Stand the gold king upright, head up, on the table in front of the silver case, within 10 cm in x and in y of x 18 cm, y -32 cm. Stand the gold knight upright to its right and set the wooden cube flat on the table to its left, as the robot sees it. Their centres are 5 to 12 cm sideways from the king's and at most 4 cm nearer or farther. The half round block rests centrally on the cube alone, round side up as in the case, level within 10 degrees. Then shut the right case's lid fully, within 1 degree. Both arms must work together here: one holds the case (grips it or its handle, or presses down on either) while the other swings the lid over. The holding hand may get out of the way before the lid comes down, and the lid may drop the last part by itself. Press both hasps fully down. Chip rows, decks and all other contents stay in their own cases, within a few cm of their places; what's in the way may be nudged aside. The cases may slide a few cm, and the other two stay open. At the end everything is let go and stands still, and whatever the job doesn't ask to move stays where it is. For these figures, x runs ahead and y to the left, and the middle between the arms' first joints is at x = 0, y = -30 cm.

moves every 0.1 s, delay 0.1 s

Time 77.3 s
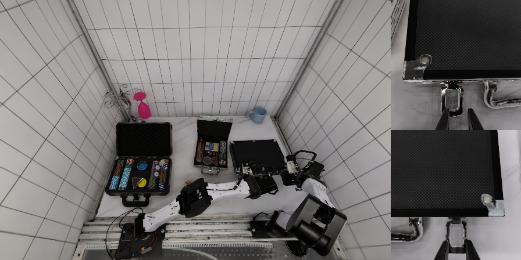C550 R622707343499583556600499503019 L572709341516574565598479501019

R499522506 L497512510501498499500
R498519509 L496510515
R498514511 L496508517
R498513511 L495510517
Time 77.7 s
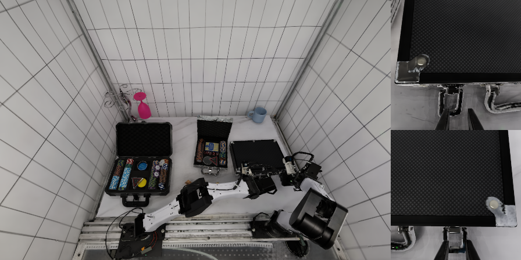C550 R623712344499582557600499504019 L572712342517574566597476501019

R499512510498502501500 L496512513
R500510510498503501500 L496513511
R500507509 L496514508500500503500
R502503509 L495514507500499503500
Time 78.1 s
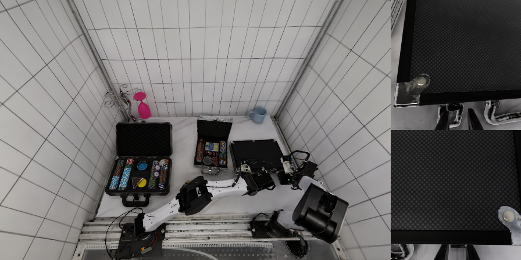C550 R622715346498584555600500504019 L572711346518573566597474502019

R503500507 L495514507500499503500
R503500507 L495514507500499503500
R503500506 L495513507500499503500
R503500506 L495513507500499503500
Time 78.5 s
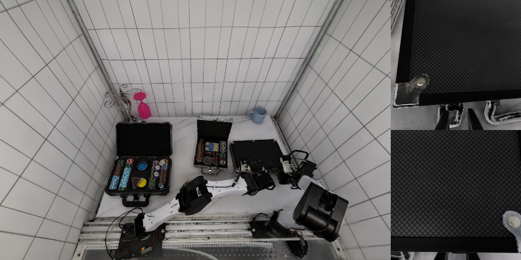C550 R621715347498584555600501503019 L572711346518573566597474502019

R503500505 L496513507500499503500
R503500503 L495512506501499503500
R502499503 L494509505501498503500
R502498502 L494508505501498503500
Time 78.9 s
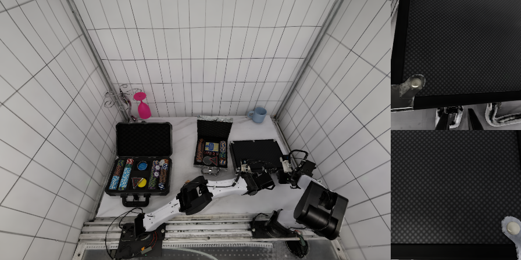C550 R622716348498584555600500503019 L573712347519573565597474501019

R502498502 L494507504501498503500
R501498502 L494507503
L494507502
L495506501
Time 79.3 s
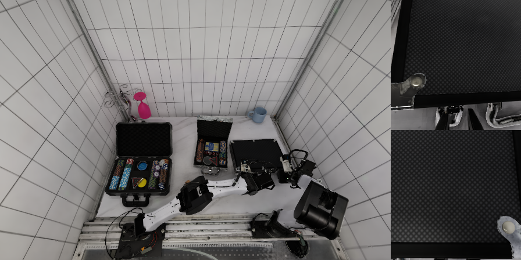C550 R622715349499583555600500503019 L572713348518572567597475502019

L495506501
L496506500
L496506500
L496506499
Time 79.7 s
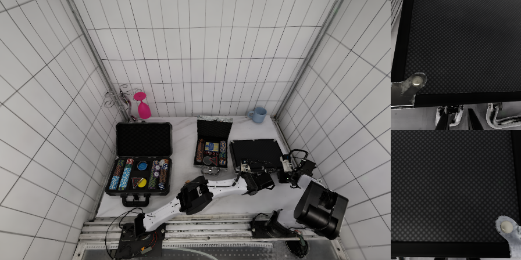C550 R622715349499583555600500503019 L572713348517572567597475502019

L497505499
L498505499
L497505499
L498505499
L498505499
L498505499
L498505499
L498504499
L498504499
L498505499
R500498490 L498502490
R501495481 L497499481
R500486471 L497490470
R497482461 L497481460
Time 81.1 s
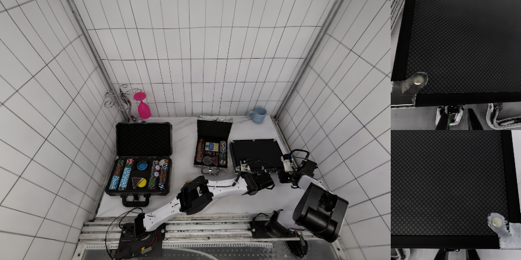C550 R623712348501582558600497502019 L572713348517571568597474503018

R492480458496498503531 L497470453498502502531
R488479458494497505531 L496458449497503503531
R486484466494496506517 L498452453497503502518
R485488472494496507500 L508441464500503494500
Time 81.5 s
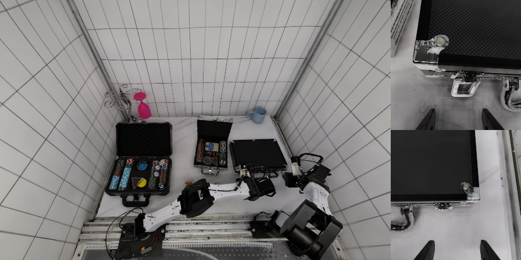C550 R626702339506580560600493500049 L568714340509575566599484505049

R483500479494496508500 L515443474501503490500
R484506483494497508500 L513451479502503490500
R487508488495498507500 L515452482502503489500
R490506490496499505500 L518451483503503487500
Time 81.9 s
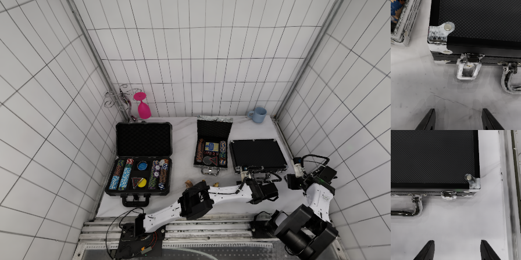C550 R625699336503581558600495503049 L567712337506576565599487505049

R492505492497500504500 L520451483503503487500
R493504492498500504500 L520451484503503487500
R494503494498500504500 L518453487503503487500
R496503496499500503500 L513459490502502490500
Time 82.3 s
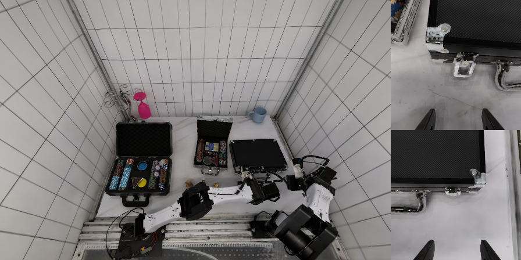C550 R624699334501582557600497503049 L568710336507576565599486505049

R496502498 L507472496501501493500
R498502499 L502488501501500497500
L498503503
L498508503
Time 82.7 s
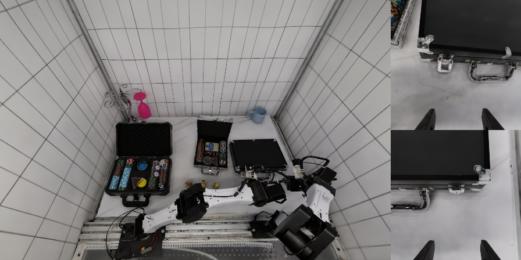C550 R622700333498583556600500503049 L572698332517573566597476502049

L498508502
L499508502
L499507502
L500506501
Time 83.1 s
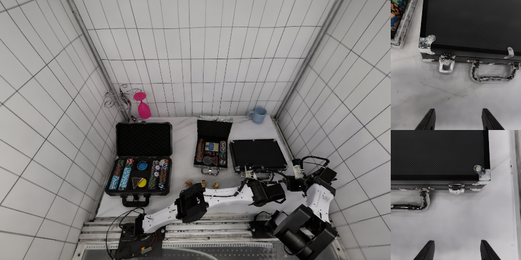C550 R622700333498583556600500503049 L571699332516573567597476502049

L500505500
L500504500
L500504499
L500504499
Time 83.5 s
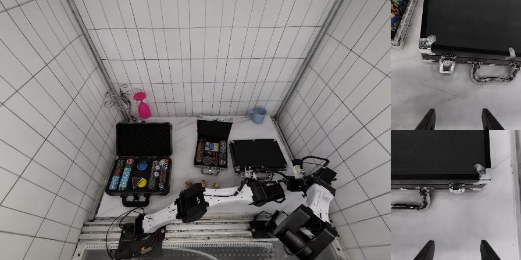C550 R622700333498583556600500503049 L571699333516573567597476502049

L500503500
L500503499
L500502500
L500502500
L500503500
L500502500
L500502500
L500502500
L500502500
L500502500
L500502500
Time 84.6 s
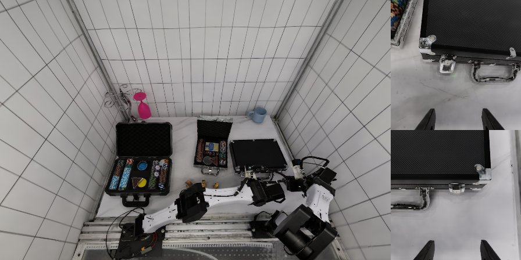C550 R622700333498583556600500503049 L571699332516573567597476502049

hold
hold
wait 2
L500509505500500500495
L499517511500500500495
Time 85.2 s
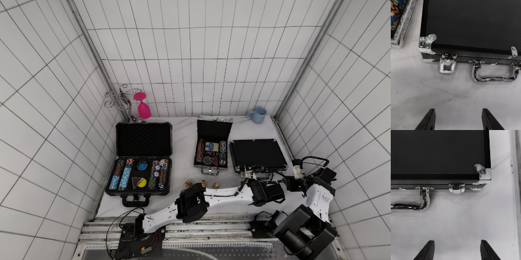C550 R622700333498583556600500503049 L571700333516573567597477502048

L498528518500501500494
L498533522499501500494
L502527520499502498494
L506520514499502496494
